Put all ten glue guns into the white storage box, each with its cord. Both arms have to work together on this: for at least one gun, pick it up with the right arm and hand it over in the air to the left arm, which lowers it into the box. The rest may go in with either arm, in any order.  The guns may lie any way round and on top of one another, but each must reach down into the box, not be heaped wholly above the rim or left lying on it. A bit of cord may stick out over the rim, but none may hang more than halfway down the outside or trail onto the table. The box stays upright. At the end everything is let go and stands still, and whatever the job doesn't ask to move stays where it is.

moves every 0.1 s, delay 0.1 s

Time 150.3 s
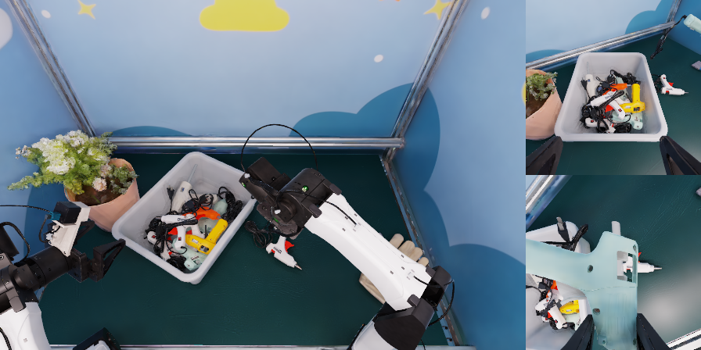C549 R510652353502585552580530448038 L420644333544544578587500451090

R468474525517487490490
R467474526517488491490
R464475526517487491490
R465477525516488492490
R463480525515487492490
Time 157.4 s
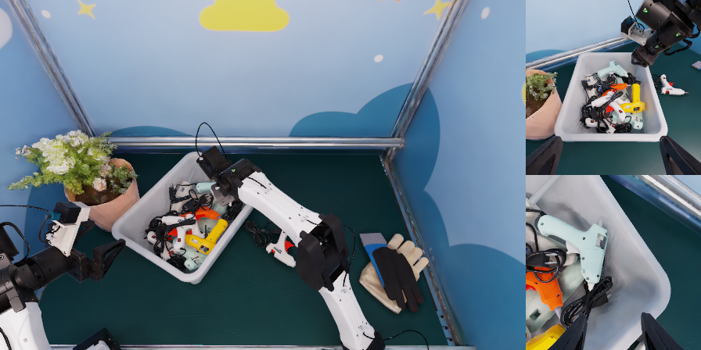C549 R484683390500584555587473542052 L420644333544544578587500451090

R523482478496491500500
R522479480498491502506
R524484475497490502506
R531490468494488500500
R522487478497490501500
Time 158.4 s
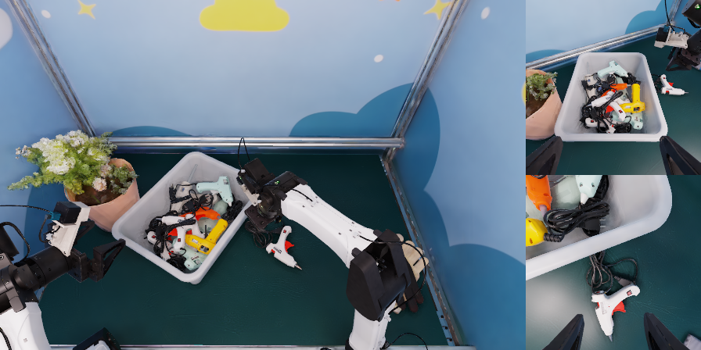C549 R505682371493591540577479560057 L420644333544544578587500451090

R521504475496489501500
R527512470494488500500
R520505479496490501500
R516506481497489501500
R516512480497488501500
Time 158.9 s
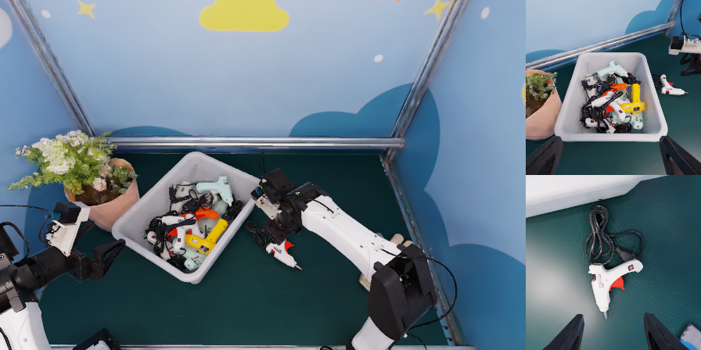C549 R515687362491594532570483569057 L420644333544544578587500451090

R520519475495488501500
R516513481497490501500
R510509486498490502500
R506508489499491502500
R507509489498492502500
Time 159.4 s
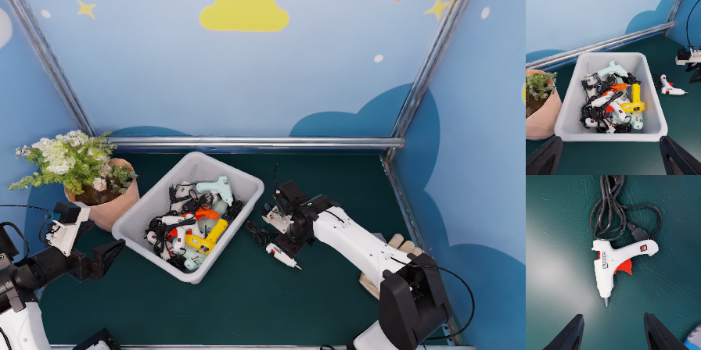C549 R522695354490597524563488576057 L420644333544544578587500451090

R507508490499493502500
R505505491500493502500
R504503492500494502500
R503501493500495502500
R503501494500495502500
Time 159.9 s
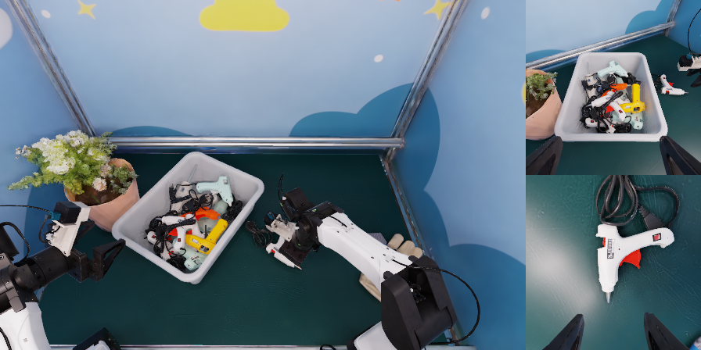C549 R525700352490597521560490580057 L420644333544544578587500451090

R504502493500495502500
R504502492499495502500
R502500493500496502500
R500498495500497502500
R499496496501497502500
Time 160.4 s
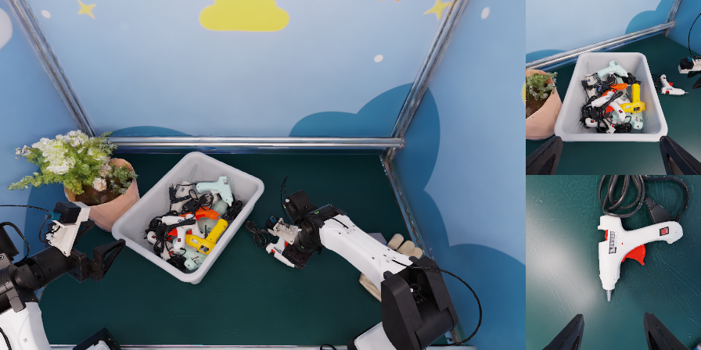C549 R526702351489598519558491581057 L420644333544544578587500451090

R499496496501498502500
R500496496501498502500
R500496496501498502500
R500496496
R500498498
hold
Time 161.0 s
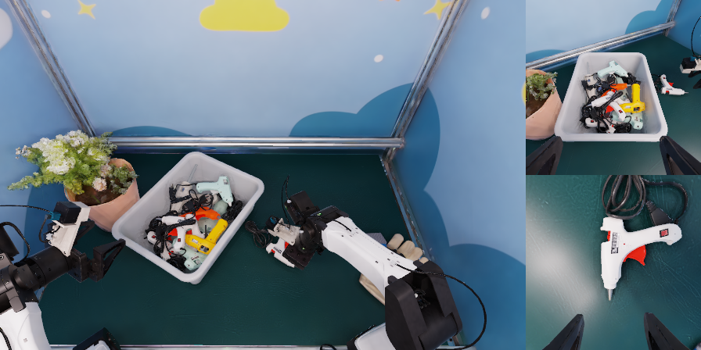C549 R526700350487597520556490582057 L420644333544544578587500451090

hold
hold
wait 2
R497515500500501500500
R495529501500502500500
R495528502
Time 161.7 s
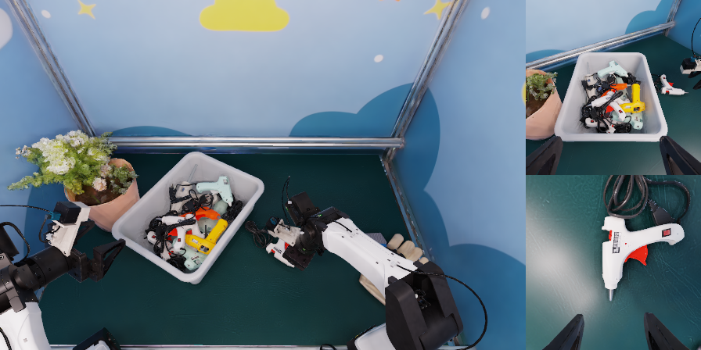C549 R526702349487597520556491582057 L420644333544544578587500451090

R493527508501504501500
R490523512503504501500
R490522511503503501500
R491520510503503500500
R492517510503503500500
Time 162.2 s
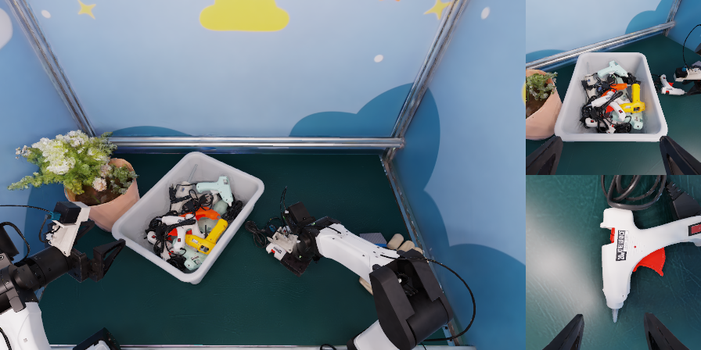C549 R525714350487597519559492581057 L420644333544544578587500451090

R494514509503503500500
R495512508502502499500
R496511507
R496511507
R496511507
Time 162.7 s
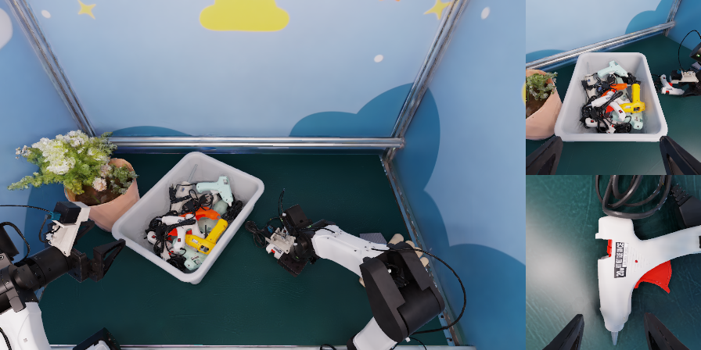C549 R524717352486597521560492580057 L420644333544544578587500451090

R496509506
R496507506501502499500
R497505505
R497504504
R498503503
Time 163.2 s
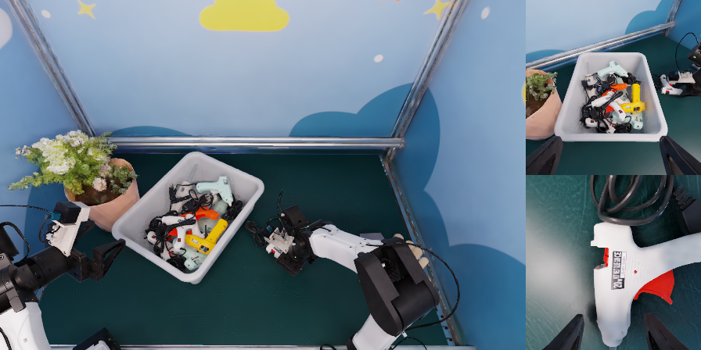C549 R523719354486597521561492579057 L420644333544544578587500451090

R498503502
R498504502
R498503502
R499503502
R500500503
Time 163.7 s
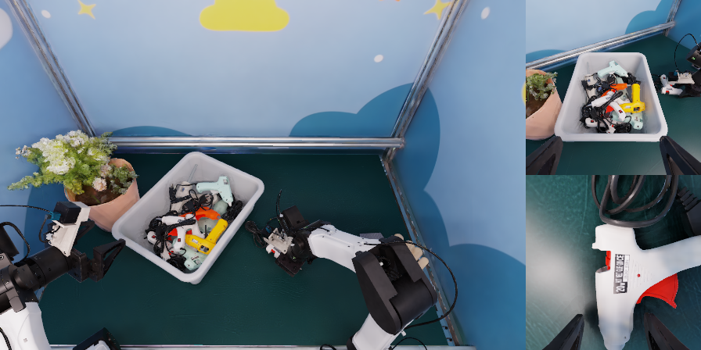C549 R522720353486597521561492579057 L420644333544544578587500451090

R500499503501500499460
R499499503501500499460
R499498502501500500462
R499499502501500500469
R499499502501500500469
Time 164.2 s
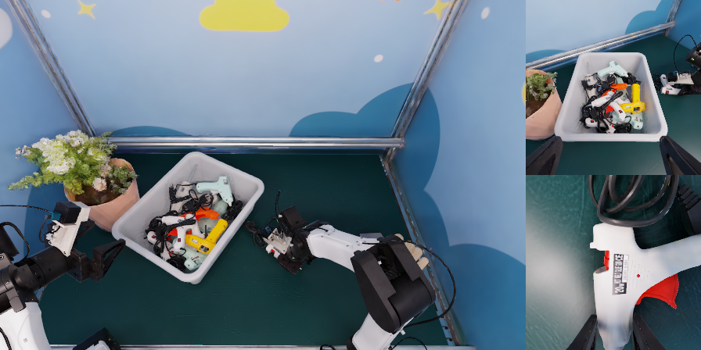C549 R523720354487597521561491579032 L420644333544544578587500451090

R499499502501500500469
R499499502
R499499502
R499499502
R499499501
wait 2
R502476499
R505453498
R512433494
R520424488
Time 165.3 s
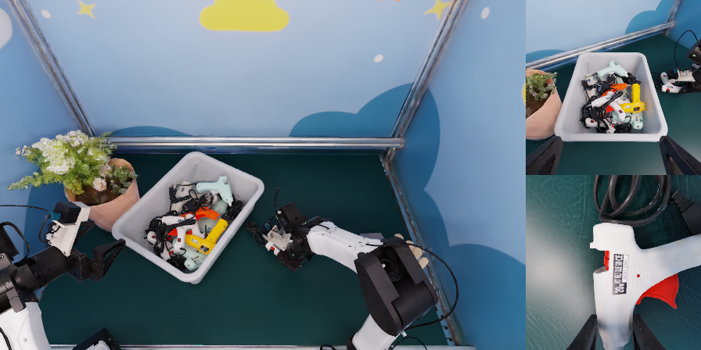C549 R522710355487596524561489578032 L420644333544544578587500451090

R523427482500494498490
R523433479499489495490
R516435482501483492490
R511434486503479491490
R508432489505477491490
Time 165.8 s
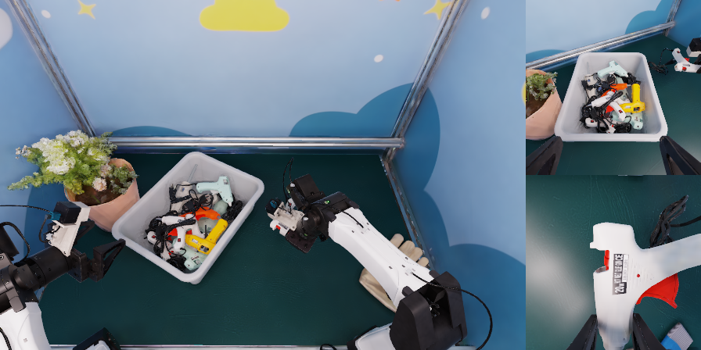C549 R525680355485594530552481583032 L420644333544544578587500451090

R508432490507476491490
R507436490509476491490
R505442491510477491490
R496449501510477490490
R488452512510476490490
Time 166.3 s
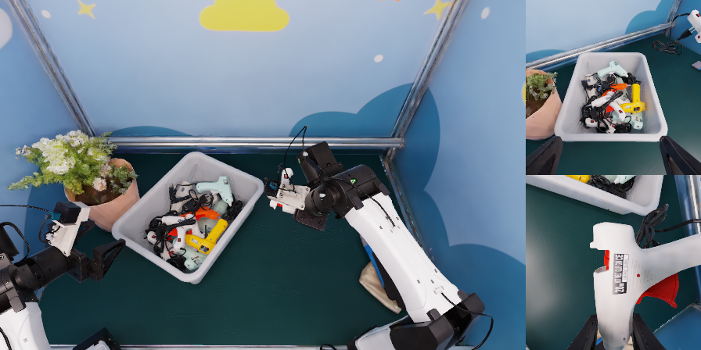C549 R525653356482589542530464588032 L420644333544544578587500451090

R480469523508478490490
R478485527506480491490
R478496527504482491490
R486499517503487493490
R484499519505487495490
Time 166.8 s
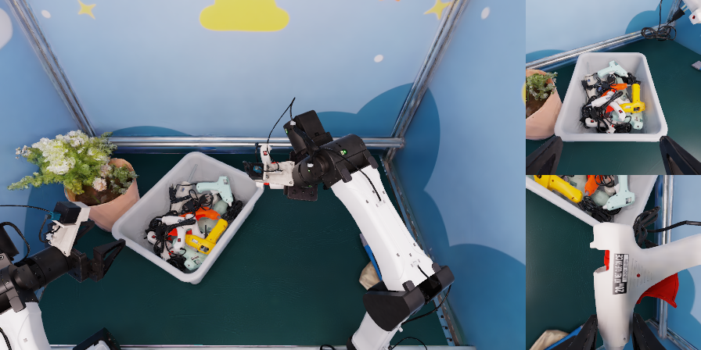C549 R516642369479586547503452588032 L420644333544544578587500451090

R481498521507486496490
R474497531510485496490
R478497526508488498490
R477498527510488498490
R476495530513487499490
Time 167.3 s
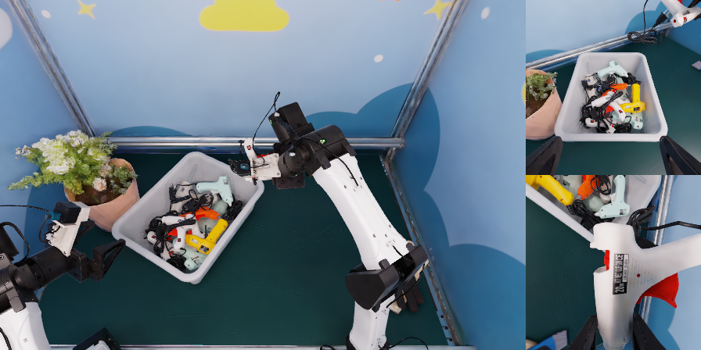C549 R509644377478584549488448584032 L420644333544544578587500451090

R474492532515487500490
R471493537516486501490
R469493539517485500490
R468492539517485500490
R466496538516484500490
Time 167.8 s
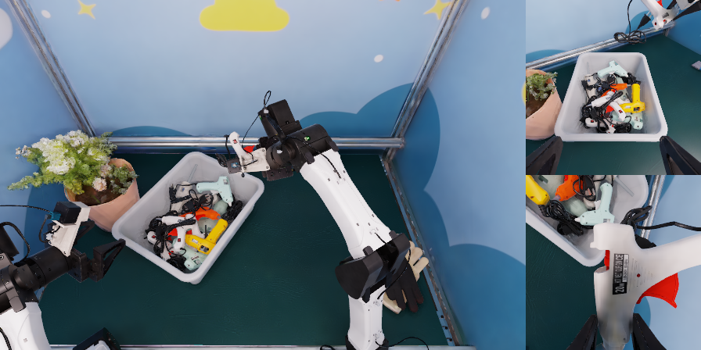C549 R500646390473577557475437573032 L420644333544544578587500451090

R465500536515484499490
R464503535514483499490
R472499525511487500490
R475507518510486499490
R477515513509485498490
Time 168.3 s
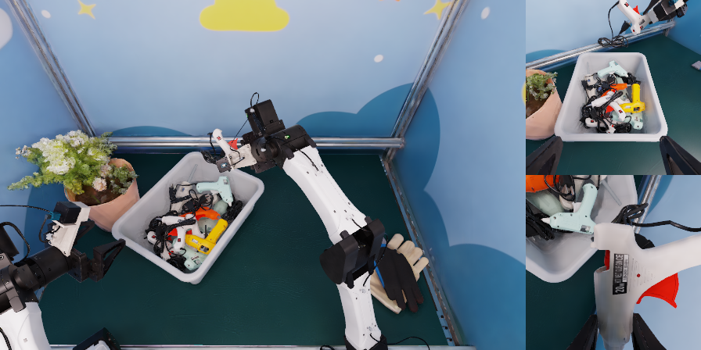C549 R491651402468572561462431561032 L420644333544544578587500451090

R475525512508483496490
R480516508506487498490
R480516505505486497490
R480524502503485496490
R480537500500484493490
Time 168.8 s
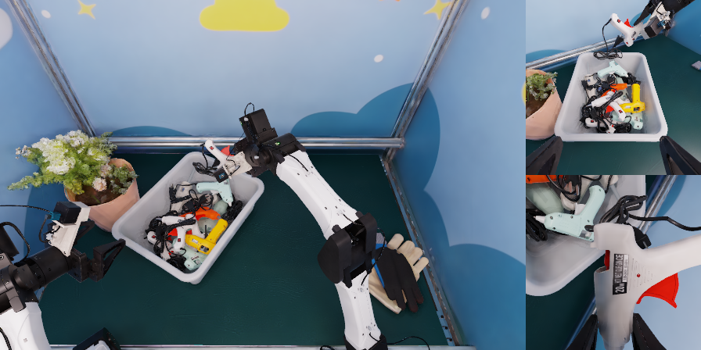C549 R486660404464571560449431551032 L420644333544544578587500451090

R478546494494487492490
R476546489490491492490
R476542485488494493490
R477536481489496494490
R483537479490498494490
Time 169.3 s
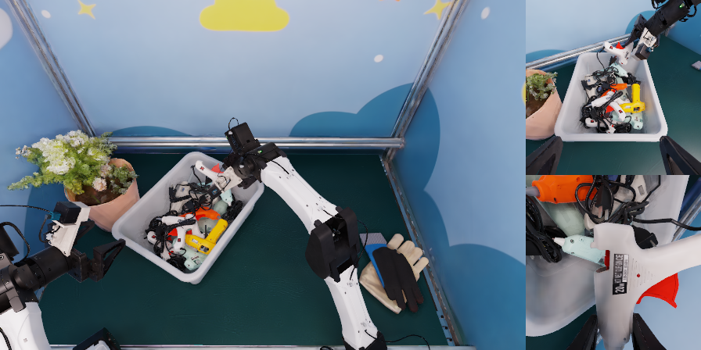C549 R477675402465579551437440550032 L420644333544544578587500451090

R486547477488499493490
R490546482489500493490
R497551486489501493490
R503555490490502492490
R506558493490502492490
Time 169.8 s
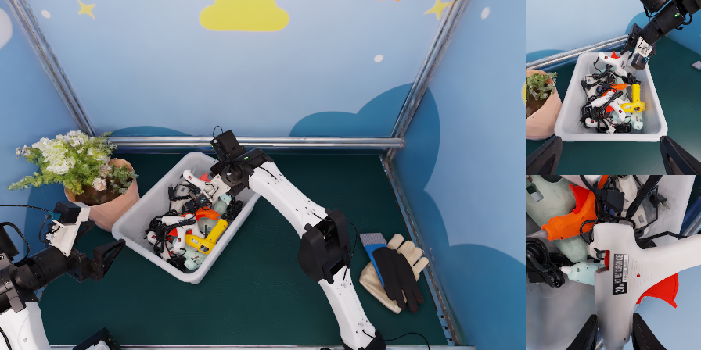C549 R470679397464580547436442551032 L420644333544544578587500451090

R508560493490502491490
R508561494490502491490
R509561495490502490490
R509562496490502490490
R509563497490502490490
